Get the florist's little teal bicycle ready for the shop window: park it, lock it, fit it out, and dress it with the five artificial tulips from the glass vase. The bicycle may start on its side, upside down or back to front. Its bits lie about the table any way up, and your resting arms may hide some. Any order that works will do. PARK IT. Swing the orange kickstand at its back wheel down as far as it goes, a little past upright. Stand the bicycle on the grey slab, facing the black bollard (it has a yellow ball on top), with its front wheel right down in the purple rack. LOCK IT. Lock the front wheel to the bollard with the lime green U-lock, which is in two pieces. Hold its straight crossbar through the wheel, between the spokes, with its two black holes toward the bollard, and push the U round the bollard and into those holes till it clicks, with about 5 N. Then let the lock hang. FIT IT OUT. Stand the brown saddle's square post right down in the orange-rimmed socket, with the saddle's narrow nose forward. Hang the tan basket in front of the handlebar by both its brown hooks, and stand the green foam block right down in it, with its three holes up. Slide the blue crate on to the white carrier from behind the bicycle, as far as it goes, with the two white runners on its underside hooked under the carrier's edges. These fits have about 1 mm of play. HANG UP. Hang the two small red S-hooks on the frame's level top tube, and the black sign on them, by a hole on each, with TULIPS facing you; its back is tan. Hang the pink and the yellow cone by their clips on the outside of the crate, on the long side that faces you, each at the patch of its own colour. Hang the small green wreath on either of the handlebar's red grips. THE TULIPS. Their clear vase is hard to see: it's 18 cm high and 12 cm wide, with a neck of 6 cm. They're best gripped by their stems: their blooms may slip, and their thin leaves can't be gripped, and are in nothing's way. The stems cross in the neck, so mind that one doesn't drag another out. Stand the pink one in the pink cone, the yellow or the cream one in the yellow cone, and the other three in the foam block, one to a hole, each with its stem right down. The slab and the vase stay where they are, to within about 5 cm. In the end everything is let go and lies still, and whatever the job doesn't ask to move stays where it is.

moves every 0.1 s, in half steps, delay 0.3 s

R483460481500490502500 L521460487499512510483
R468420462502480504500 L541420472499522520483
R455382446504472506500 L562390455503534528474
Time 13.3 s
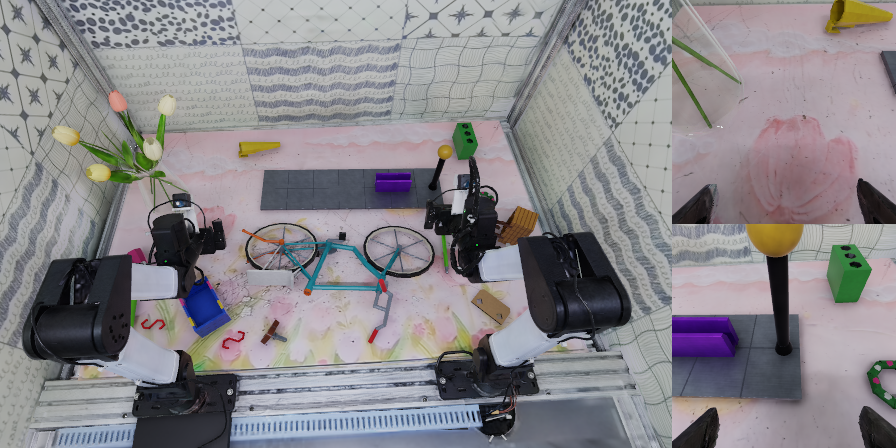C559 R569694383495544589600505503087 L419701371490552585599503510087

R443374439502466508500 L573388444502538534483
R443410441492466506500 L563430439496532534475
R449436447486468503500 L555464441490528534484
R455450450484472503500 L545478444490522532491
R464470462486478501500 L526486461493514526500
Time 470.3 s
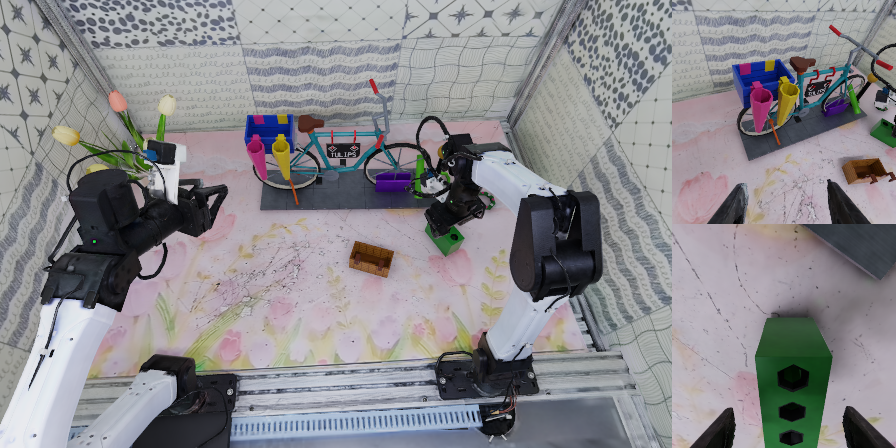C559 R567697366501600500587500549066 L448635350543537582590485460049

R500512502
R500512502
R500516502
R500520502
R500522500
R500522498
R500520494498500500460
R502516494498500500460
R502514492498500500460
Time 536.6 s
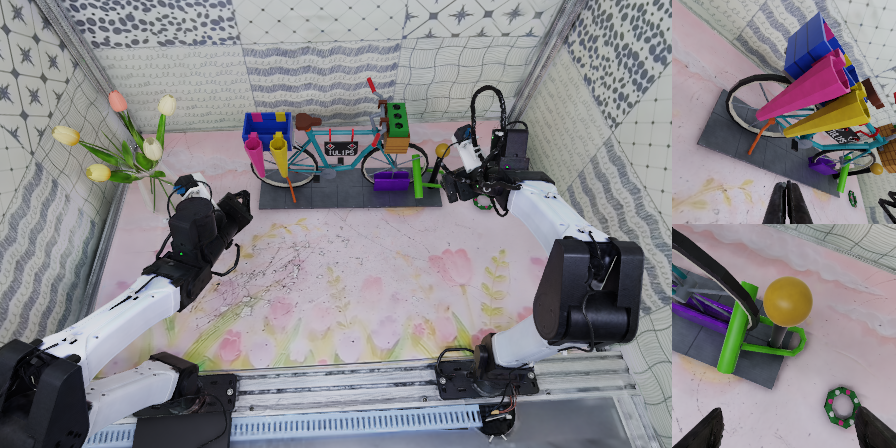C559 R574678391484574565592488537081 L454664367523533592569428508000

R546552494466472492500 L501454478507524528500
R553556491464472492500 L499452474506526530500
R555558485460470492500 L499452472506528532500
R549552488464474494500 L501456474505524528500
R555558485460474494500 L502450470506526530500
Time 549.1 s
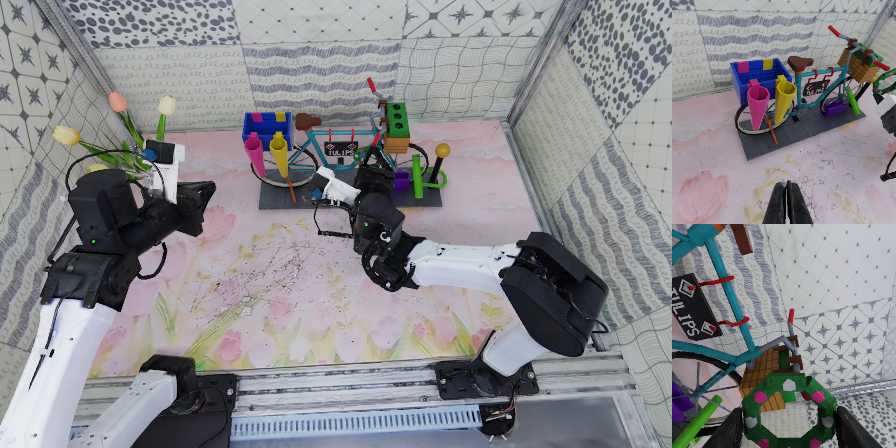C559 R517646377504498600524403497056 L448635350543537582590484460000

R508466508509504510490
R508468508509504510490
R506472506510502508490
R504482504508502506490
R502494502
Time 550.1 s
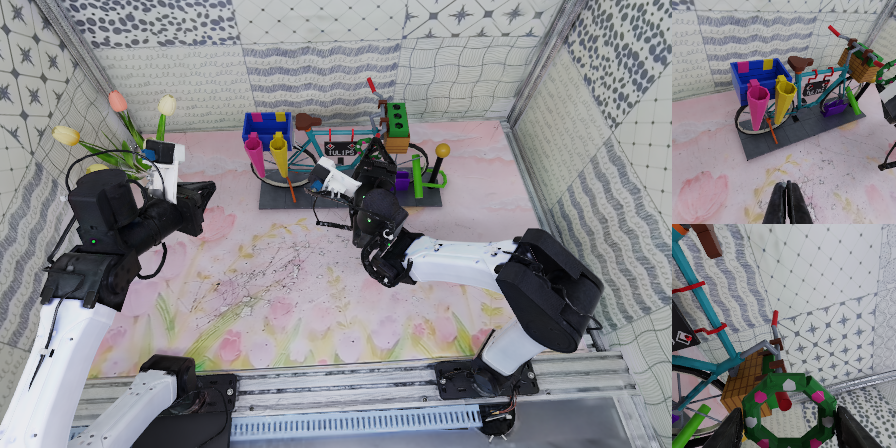C559 R518642379506492600528404491056 L448635350543537582590484460000

hold
R502502502
R504502502
R504502504498502500490
R502502502
R502504502
R502504504
R502504504
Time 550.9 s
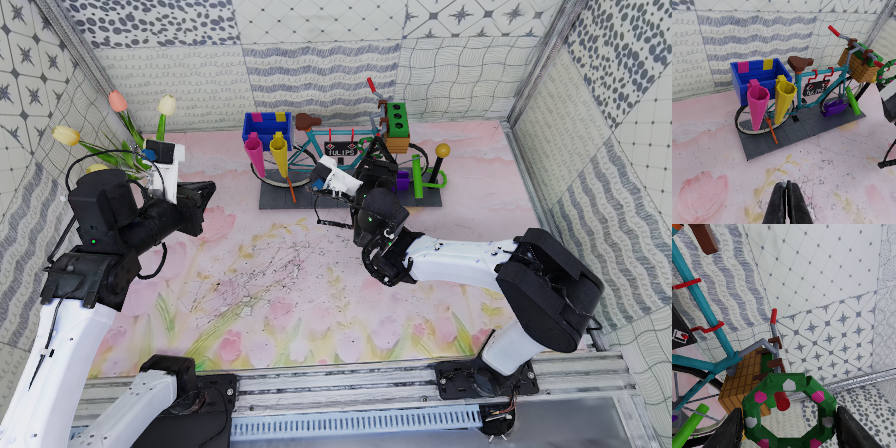C559 R519641379507492599528405490056 L448635350543537582590484460000

R502506506496500500490
R502506508
R501508512
R501510516
R501512520
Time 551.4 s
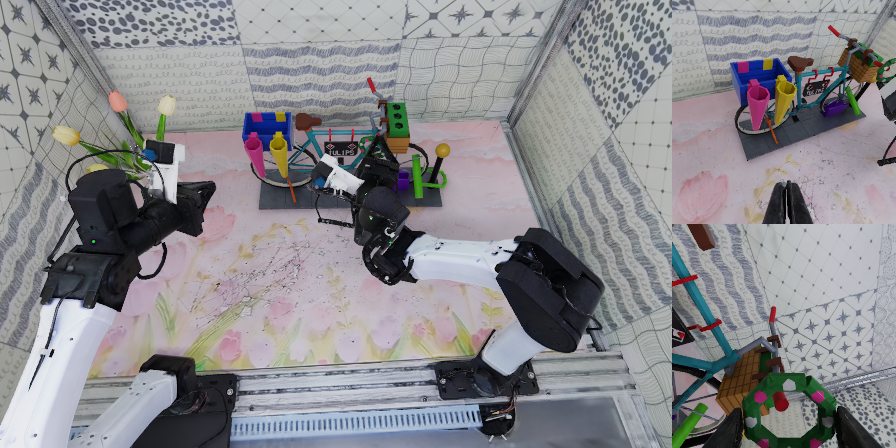C559 R520641380508492599528404490056 L448635350543537582590484460000

R499512522
R499512520
R497510520
R497510520
R497510520
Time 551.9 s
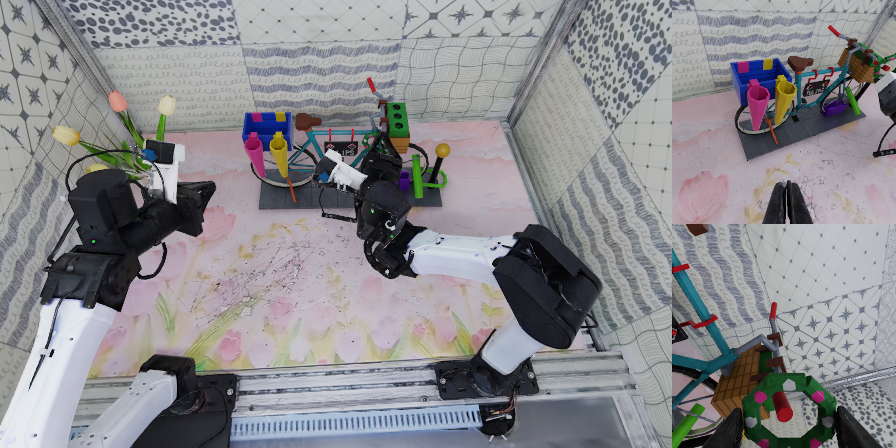C559 R522642383509493599528404490056 L448635350543537582590484460000

R495508514
R492514508
R492518506
R492522506
R496522504
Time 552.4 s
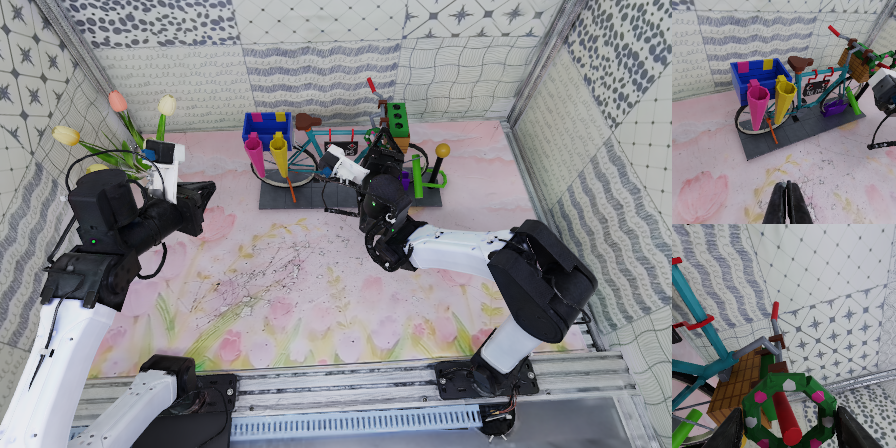C559 R523643386509493599528404491056 L448635350543537582590484460000

R496514502
R498510498
R498508498
R498508498
R498510498
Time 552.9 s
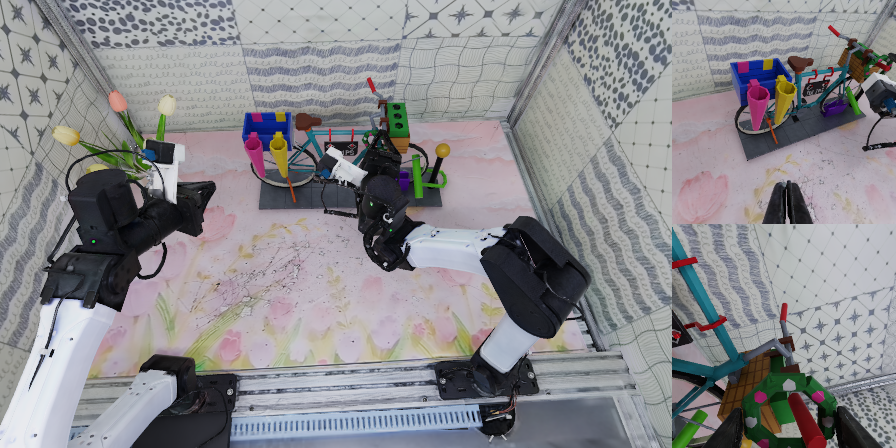C559 R522646388508494599527404492056 L448635350543537582590484460000

R498510498
R498510498
R500510498
R500510498
R500508498
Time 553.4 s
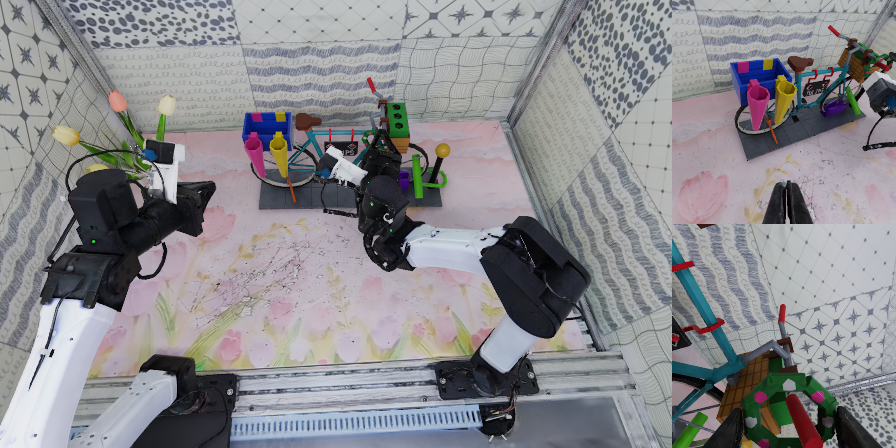C559 R522645388508493599528404491056 L448635350543537582590484460000

R500504500
hold
hold
hold
R500500500500502500521
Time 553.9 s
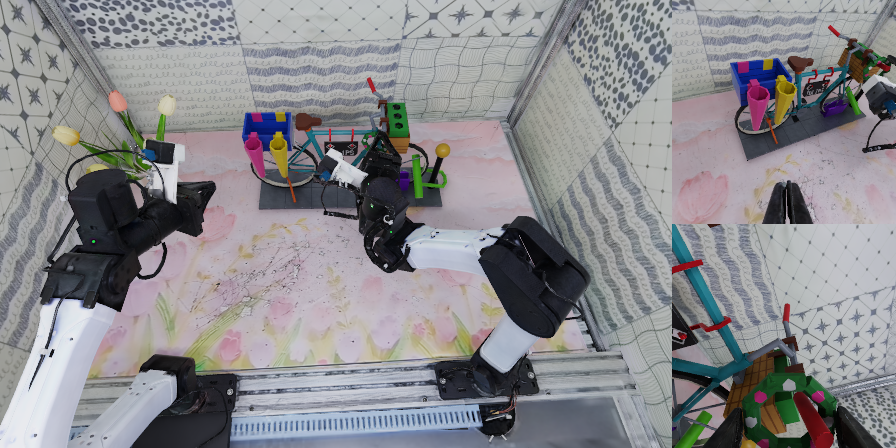C559 R522647387507494600528404492056 L448635350543537582590484460000

R500500500500502500521
R500498500500502500519
hold
hold
hold
R501498490
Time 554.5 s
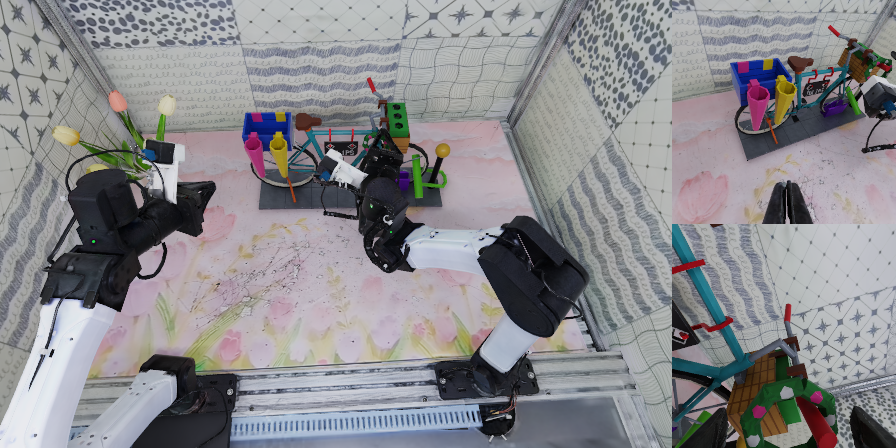C559 R522647387507494600528404492076 L448635350543537582590484460000

R499498482
R499500472
R498500464
R498494460
R502486462
R506478464504500504500
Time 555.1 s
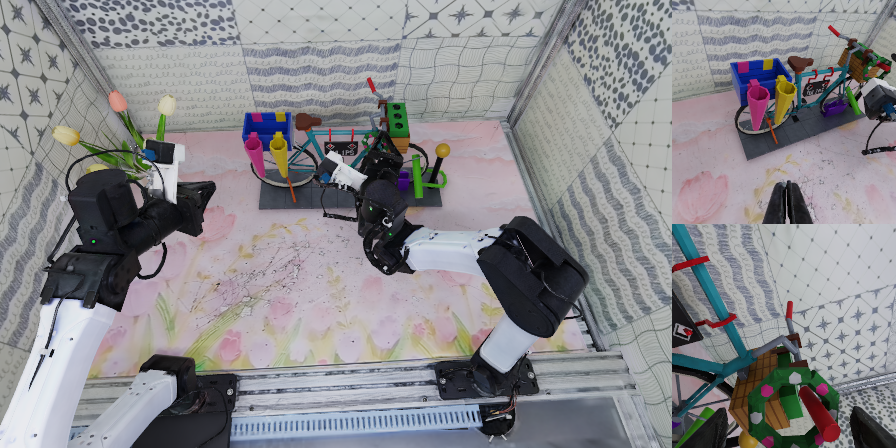C559 R522649386508495600528404493076 L448635350543537582590484460000

R508480468
R506482470
R503484472
R503486472
R503486476
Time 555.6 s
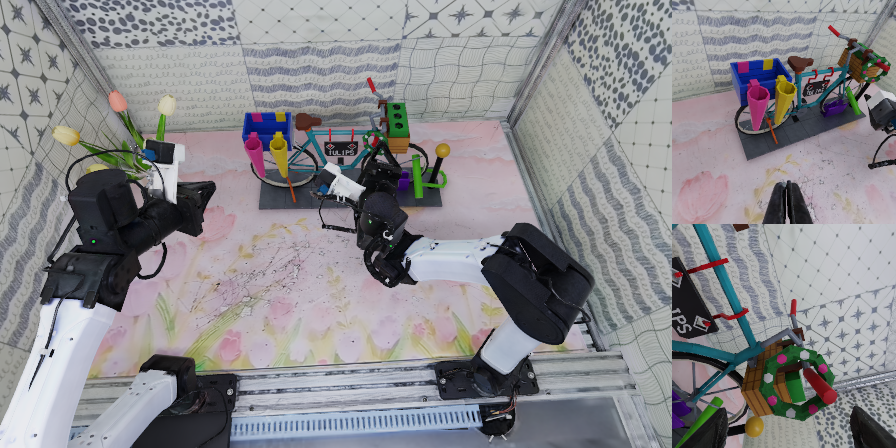C559 R521649381507495600528404493076 L448635350543537582590484460000

R505484480
R505484486
R505484488
R505484488
R505484488
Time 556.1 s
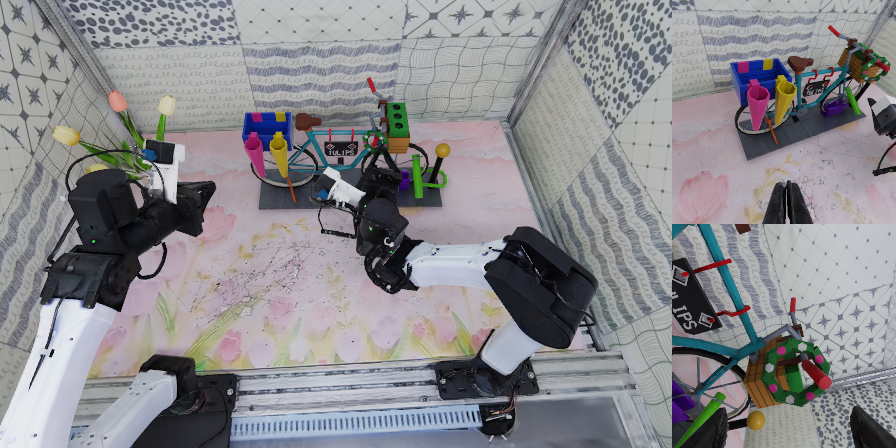C559 R521649378508495600528404493076 L448635350543537582590484460000

R505486490
R502492496
hold
R498504500
R498504500
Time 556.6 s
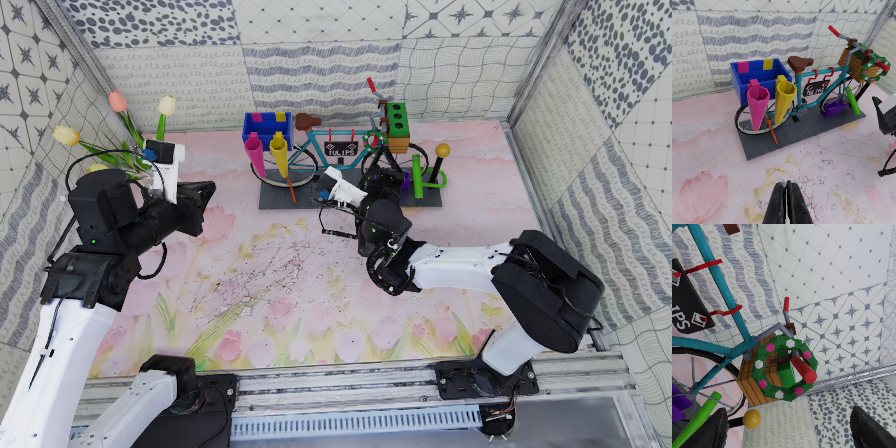C559 R521647377508494600529405492076 L448635350543537582590484460000

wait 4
R506498494493498512500 L477514515510494507514
R515496487487494523500 L455528528521488513510
R515494487485494525500 L452534530521486515508
R519494483482492531500 L448536533527484517509
R515506485476490531500 L444524539533484520510
R510512491477490525500 L448518533531484518506
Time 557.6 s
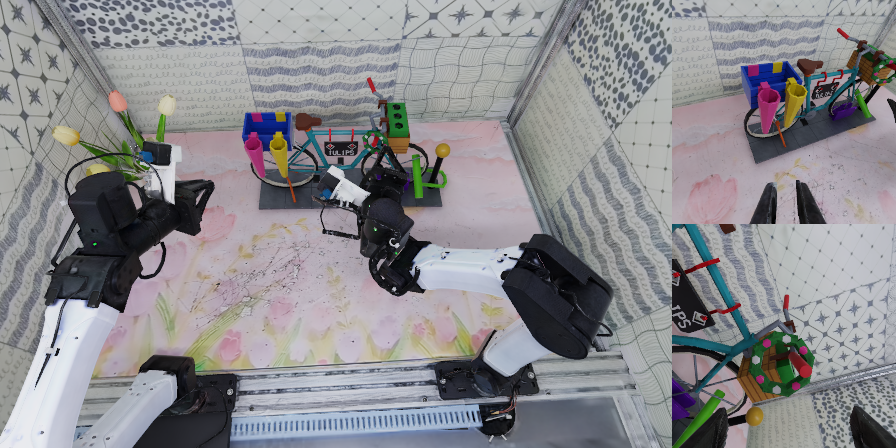C559 R523646375507496600534406494076 L444638353538535585592488463011

R513508489477488529500 L444518537533482520510
R513504489474488533500 L442516541537482524510
R512498493478490531500 L446518537531484522506
R514490491478492535500 L442520537531480522500
R515492489476490537500 L440518539533478524500
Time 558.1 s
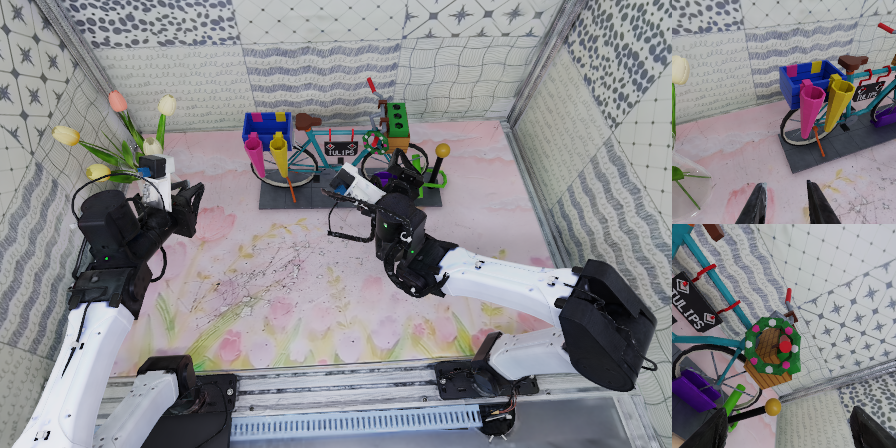C559 R526645371502508600550414506076 L434646359526525593596502472026

R514494491478492531500 L446512531531480522500
R517490487478490535500 L440514535531478522500
R515490485476490537500 L436510535535476524500
R513490487478490533500 L442508529531478522500
R513486485478490535500 L441510527531476524500
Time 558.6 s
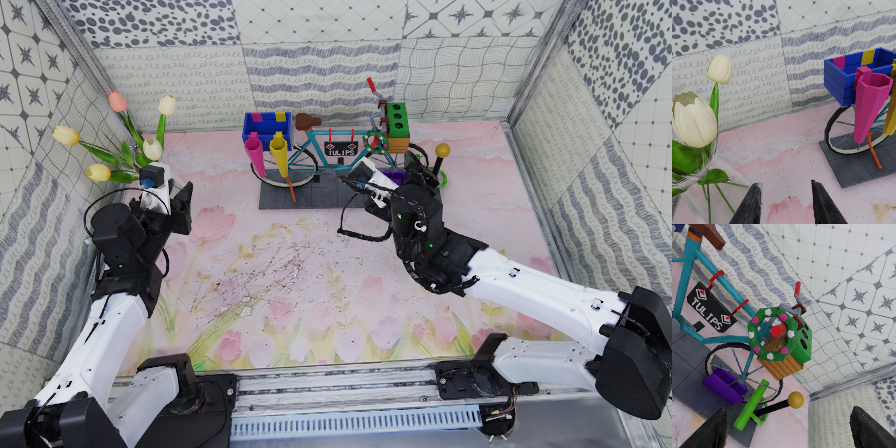C559 R530643368493519598565426518076 L424654367512515598597517485029

R515486483476490537500 L436502529537474526500
R513488485478492533500 L443500523533476524500
R513484483478490535500 L439506523533474524500
R513484481478488537500 L437494521537472526500
R513486485480490533500 L443492517533474524500
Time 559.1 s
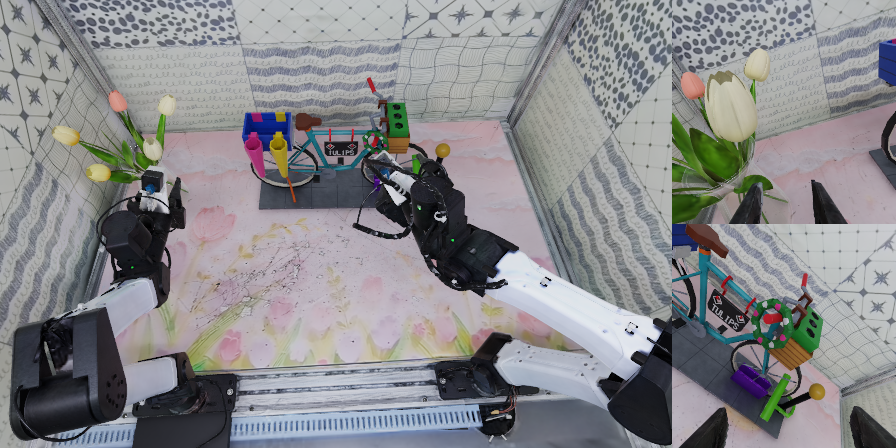C559 R533642365484528595577443530076 L413663375498503600596530501029

R513482481478488537500 L462480506525482517500
R511480477476486543500 L480452497525490511500
R515478473472486547500 L488454495520494507500
R516474467471484551500 L490476495510496505500
R510476466471482549500 L492492498504496502500
